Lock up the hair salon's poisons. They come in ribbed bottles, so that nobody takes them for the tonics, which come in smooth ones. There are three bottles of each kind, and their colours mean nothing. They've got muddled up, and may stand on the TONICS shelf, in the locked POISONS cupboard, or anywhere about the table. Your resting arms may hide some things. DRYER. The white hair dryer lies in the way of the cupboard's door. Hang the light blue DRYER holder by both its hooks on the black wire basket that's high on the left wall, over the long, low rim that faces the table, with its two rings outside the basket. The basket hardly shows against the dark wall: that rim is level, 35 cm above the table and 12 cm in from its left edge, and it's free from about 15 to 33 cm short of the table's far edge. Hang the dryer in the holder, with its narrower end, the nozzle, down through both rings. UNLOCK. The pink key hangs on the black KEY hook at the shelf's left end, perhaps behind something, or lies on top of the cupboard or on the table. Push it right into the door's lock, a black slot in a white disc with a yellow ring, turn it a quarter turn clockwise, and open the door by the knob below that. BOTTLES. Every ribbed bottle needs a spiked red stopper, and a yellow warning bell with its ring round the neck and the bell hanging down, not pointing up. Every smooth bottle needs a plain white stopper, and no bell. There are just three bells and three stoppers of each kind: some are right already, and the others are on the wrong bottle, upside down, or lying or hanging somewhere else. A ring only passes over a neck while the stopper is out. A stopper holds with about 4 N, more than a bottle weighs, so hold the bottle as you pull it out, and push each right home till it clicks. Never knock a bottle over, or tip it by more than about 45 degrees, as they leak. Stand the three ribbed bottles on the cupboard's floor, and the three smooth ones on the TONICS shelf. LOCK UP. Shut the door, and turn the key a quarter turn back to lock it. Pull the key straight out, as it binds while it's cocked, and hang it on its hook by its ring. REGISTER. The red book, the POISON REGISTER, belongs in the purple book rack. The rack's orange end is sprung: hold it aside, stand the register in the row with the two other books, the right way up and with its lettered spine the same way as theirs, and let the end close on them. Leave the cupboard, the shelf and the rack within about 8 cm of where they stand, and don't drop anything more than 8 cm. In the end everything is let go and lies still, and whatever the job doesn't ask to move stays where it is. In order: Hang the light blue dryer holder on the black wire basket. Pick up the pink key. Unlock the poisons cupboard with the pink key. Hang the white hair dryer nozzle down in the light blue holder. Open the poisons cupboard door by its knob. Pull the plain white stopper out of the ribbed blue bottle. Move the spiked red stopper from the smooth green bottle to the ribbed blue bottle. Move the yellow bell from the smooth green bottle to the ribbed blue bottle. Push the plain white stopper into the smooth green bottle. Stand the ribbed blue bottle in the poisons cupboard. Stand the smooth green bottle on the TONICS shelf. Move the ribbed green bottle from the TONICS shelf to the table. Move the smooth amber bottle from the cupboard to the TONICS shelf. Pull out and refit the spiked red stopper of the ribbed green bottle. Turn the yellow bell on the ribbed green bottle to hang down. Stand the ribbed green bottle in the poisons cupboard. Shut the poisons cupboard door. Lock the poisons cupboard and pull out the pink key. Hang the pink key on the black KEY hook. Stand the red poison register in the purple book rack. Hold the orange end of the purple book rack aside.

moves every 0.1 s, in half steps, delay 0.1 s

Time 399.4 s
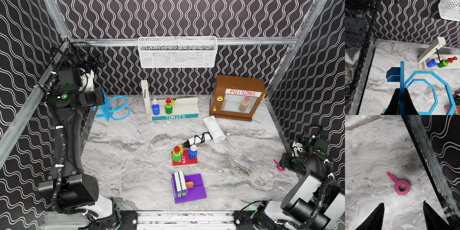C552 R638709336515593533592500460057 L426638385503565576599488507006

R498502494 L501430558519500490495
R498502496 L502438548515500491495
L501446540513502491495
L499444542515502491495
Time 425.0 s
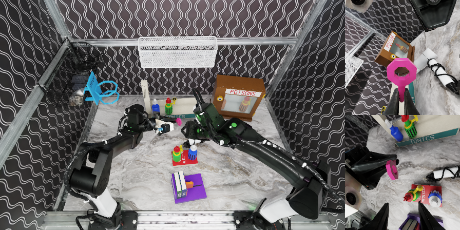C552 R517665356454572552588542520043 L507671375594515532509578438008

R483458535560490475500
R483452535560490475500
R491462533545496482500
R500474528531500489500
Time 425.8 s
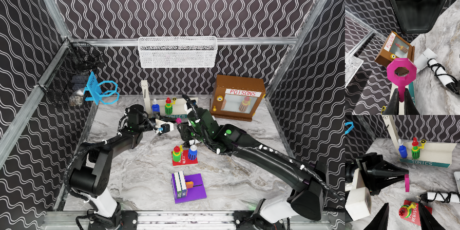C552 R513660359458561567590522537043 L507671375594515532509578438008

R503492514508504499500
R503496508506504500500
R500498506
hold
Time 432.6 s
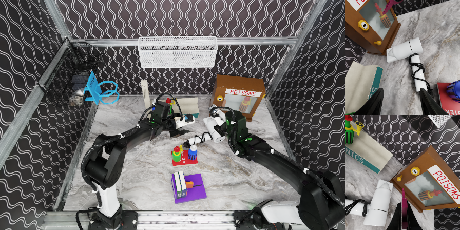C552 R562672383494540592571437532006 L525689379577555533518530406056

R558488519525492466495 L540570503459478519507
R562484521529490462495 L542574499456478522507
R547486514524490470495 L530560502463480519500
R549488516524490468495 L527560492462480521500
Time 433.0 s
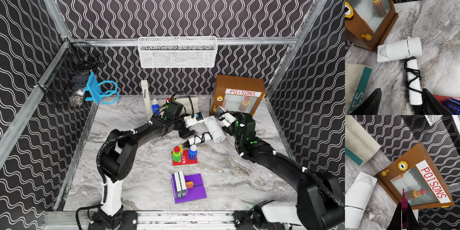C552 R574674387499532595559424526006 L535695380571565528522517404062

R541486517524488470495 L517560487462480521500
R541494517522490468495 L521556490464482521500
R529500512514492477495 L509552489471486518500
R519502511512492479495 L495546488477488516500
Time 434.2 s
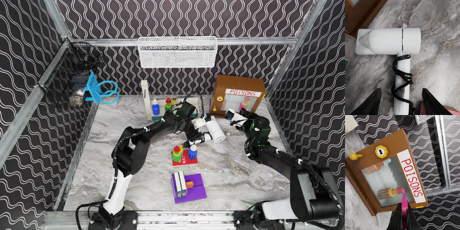C552 R588671392500513599536408512006 L538704377560577520531501405062

R506512500501498492495
R500510498
R498510496
R498514496
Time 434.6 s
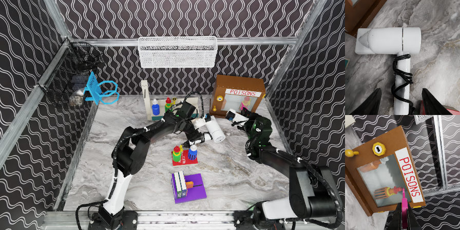C552 R589671392500511599535407511006 L538704377560577520531501405062

R498516496
R500514496
R500510498
hold
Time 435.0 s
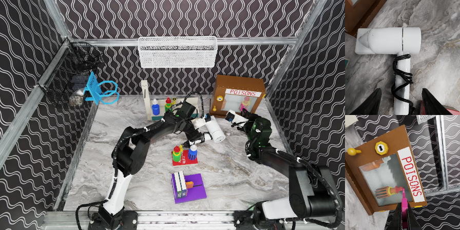C552 R589673392499513599533407512006 L538704377560577520531501405062

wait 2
L514522505
L529540506
L531546508
L535550507
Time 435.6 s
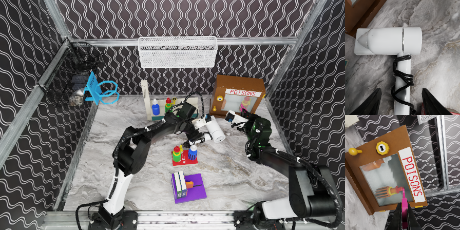C552 R588673392499513599533406512006 L540708378560577519530500405062

L533540509
L531530516
L527522514506500496500
L523520512
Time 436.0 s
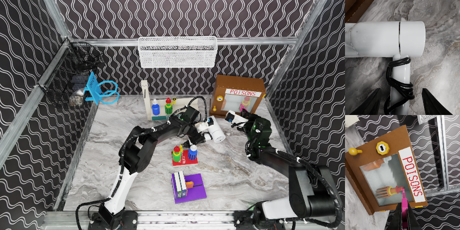C552 R588673392499513599533406512006 L543714378560578519530500405062

L521520510
L521520508
L521522508
L519520507
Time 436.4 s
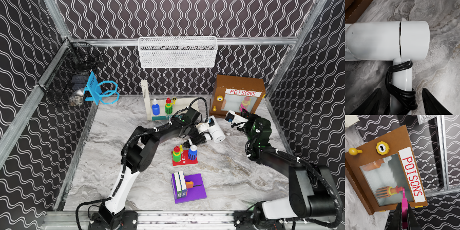C552 R588673392499513599533406512006 L545716379561577519530500405062

L519520509
L517516507
L515512507
L512508505
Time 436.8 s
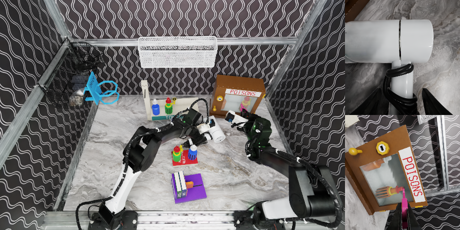C552 R588673392499513599533406512006 L546718379561577519530500405062

L510506505
L510506505
L508508503
L508508501
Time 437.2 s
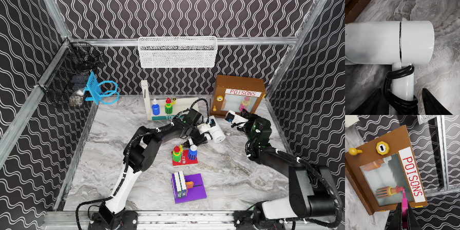C552 R588673392499513599533406512006 L547718380561577520530501405062

L504506500
hold
hold
hold
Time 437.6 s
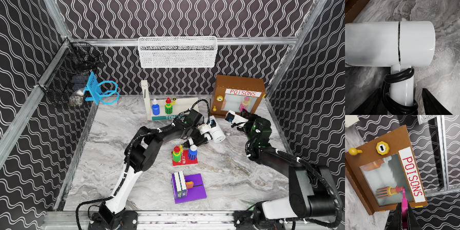C552 R588673392499513599533406512006 L547719380561576520530501405062

hold
L498500500498498500460
L498500500498498500460
L498502500498500500460
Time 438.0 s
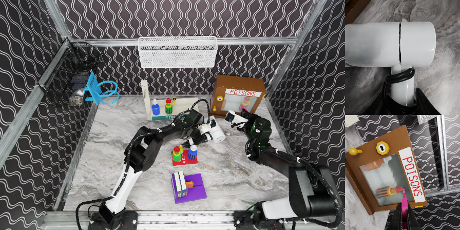C552 R588673392499513599533406512006 L547719380561576520530501405044

L498502500498500500460
L498502500498500500460
hold
hold
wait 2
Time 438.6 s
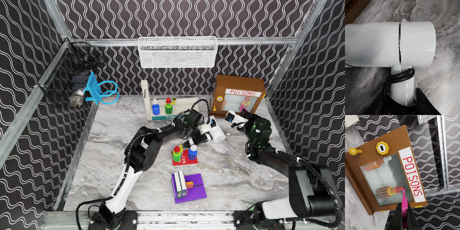C552 R588673392499513599533406512006 L547719380561576520530501405044

L484486501
L470470504
L448456506
L425440510
L430440508
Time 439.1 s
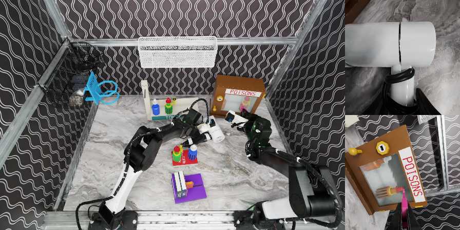C552 R588673392499513599533406512006 L544719381561577518529499404044

L433418509
L446396506508502497490
L458384503510506495490
L462362507513500485490
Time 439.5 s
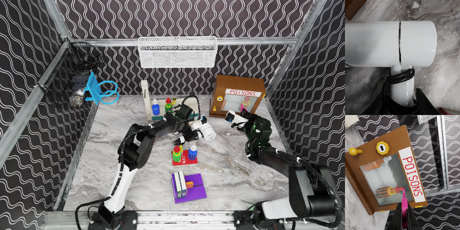C552 R588673392499513599533406512006 L532717382555582515533495406044

L467342515518496476490
L485348517522498472490
L487346515524496470490
L483350515523490464490
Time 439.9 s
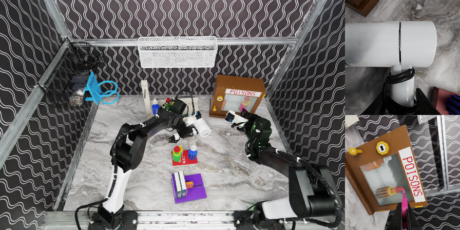C552 R588673392499513599533406512006 L526706383557580518537495407044

L475348512521484460490
L477348516523482458490
L478334526528480454490
L496350524531488459490
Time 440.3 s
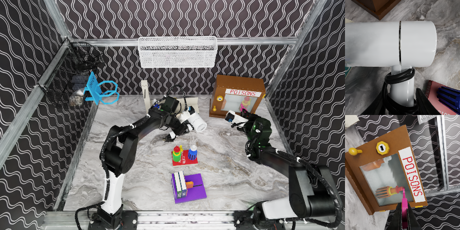C552 R588673392499513599533406512006 L519698383561576524548490413044

L494346523531486457490
L496352520531488459490
L483344517531484457490
L489356519531490463490
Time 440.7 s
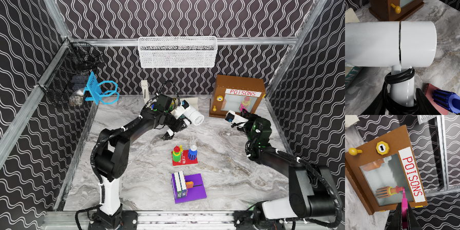C552 R588673392499513599533406512007 L516691384565569532556485419044

L484342521535486459490
L487346519535488461490
R472510506503502492495 L477338516535484459490
R472510506503502492495 L487352515535490465490
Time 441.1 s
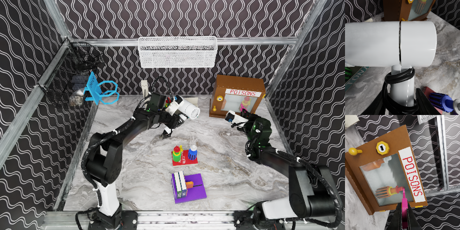C552 R588673392499512599533406512007 L511683386567563540563480425044

R453520512505506482495 L481344516537486463490
R453514512508510477495 L481346514537486463490
R441514517514514469495 L473338512539482461490
R467502511514514477495 L481350514539488467490
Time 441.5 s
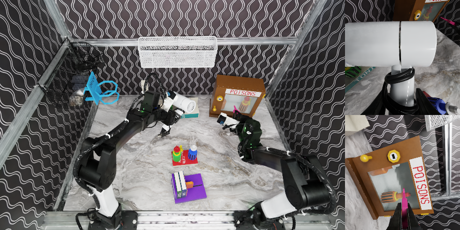C552 R578680394499513599525404513007 L507676387568556547569474432044

R465496515516518475495 L477340514541486465490
R485476511517516481495 L485356511540492471490
R477480514517516481495 L481358510540490471490
R457486519518514476495 L473346510541484467490
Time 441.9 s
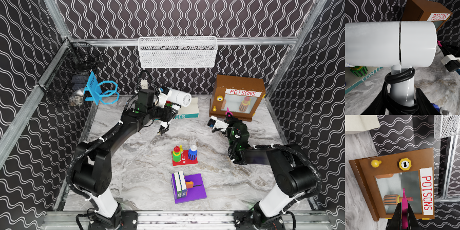C552 R573684395505511599515402510007 L504669389568550554572469438044

R466482521517512481495 L478354506542488471490
R454490522516514477495 L469340509544482468490
R477478516517514483495 L477350508544488474490
R473478518517514485495 L475352508544486474490
